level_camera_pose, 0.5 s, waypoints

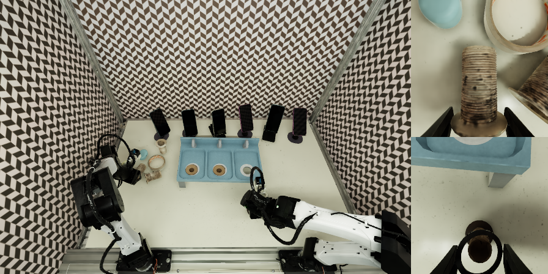R 202 807 303, -2 85 53, 100 -3 7, 47. L -347 856 459, 15 93 34, 93 -2 -37, 56. Camera 892, -1 78 63, 100 1 0
R551702326498585553600497507047 L413714365515593534593498463056

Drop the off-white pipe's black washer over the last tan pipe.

R550702326498585553600498507032 L413714365515593534593498463074
